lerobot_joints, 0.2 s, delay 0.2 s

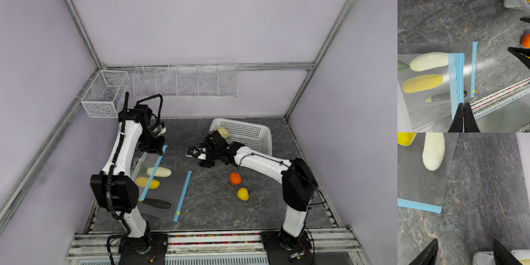R joints 44 108 84 -25 -7 -46, 349 63 144, 38 55 -75, 91 -9 40, 68. L joints -3 100 106 -93 17 11, 313 238 236, 2 -29 -96, -25 -93 27, 3. Camera -116 78 886, 64 -2 -77, -2 -100 0
{"right_j1.pos": 43.7, "right_j2.pos": 108.3, "right_j3.pos": 83.6, "right_j4.pos": -25.0, "right_j5.pos": -7.4, "right_j6.pos": -45.6, "right_grip.pos": 71, "left_j1.pos": -3.2, "left_j2.pos": 100.3, "left_j3.pos": 106.4, "left_j4.pos": -93.0, "left_j5.pos": 16.8, "left_j6.pos": 10.6, "left_grip.pos": 3}

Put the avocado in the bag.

{"right_j1.pos": 32.0, "right_j2.pos": 106.4, "right_j3.pos": 86.6, "right_j4.pos": -36.6, "right_j5.pos": -20.1, "right_j6.pos": -60.2, "right_grip.pos": 77, "left_j1.pos": -3.2, "left_j2.pos": 100.3, "left_j3.pos": 106.4, "left_j4.pos": -93.0, "left_j5.pos": 16.8, "left_j6.pos": 10.6, "left_grip.pos": 0}
